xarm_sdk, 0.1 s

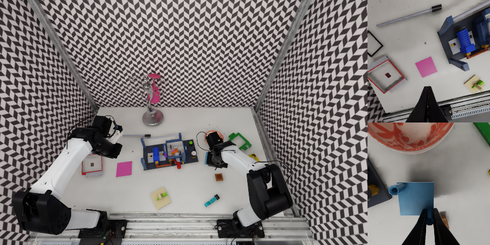R 290 -224 48, 23 -5 -97, -21 -98 0, 14. L 286 266 167, 24 -6 -97, -25 -97 0, 0. Camera -107 -60 880, 63 0 -77, 0 -100 -1
right.set_servo_cartesian([289.8, -224.5, 48.0, 179.7, -13.6, -12.1])
right.set_gripper_position(129)
left.set_servo_cartesian([286.1, 265.8, 166.5, 180.0, -14.5, -14.4])
left.set_gripper_position(0)

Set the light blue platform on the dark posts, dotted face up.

right.set_servo_cartesian([293.2, -223.3, 56.8, 180.5, -14.9, -12.3])
right.set_gripper_position(0)
left.set_servo_cartesian([286.2, 265.7, 166.4, 179.9, -14.5, -14.4])
